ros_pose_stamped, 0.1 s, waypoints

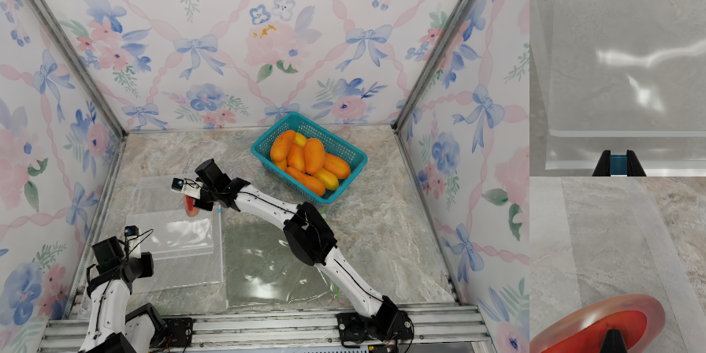R 402 237 68, 28 71 -64, 96 -16 24, 0. L 204 374 21, 52 4 -85, 9 -100 0, 14. Camera -85 -2 918, 55 -1 -84, -3 -100 -1
right_pose: {position: {x: 0.4024, y: 0.2369, z: 0.0678}, orientation: {x: -0.659, y: -0.621, z: -0.385, w: 0.180}}
right_gripper: {position: 0.0000}
left_pose: {position: {x: 0.2045, y: 0.3745, z: 0.0209}, orientation: {x: -0.961, y: -0.046, z: -0.271, w: 0.010}}
left_gripper: {position: 0.0138}

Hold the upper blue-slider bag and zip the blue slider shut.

right_pose: {position: {x: 0.3971, y: 0.2298, z: 0.0385}, orientation: {x: -0.676, y: -0.625, z: -0.353, w: 0.167}}
right_gripper: {position: 0.0008}
left_pose: {position: {x: 0.2072, y: 0.3945, z: 0.0258}, orientation: {x: -0.962, y: -0.029, z: -0.272, w: 0.014}}
left_gripper: {position: 0.0000}
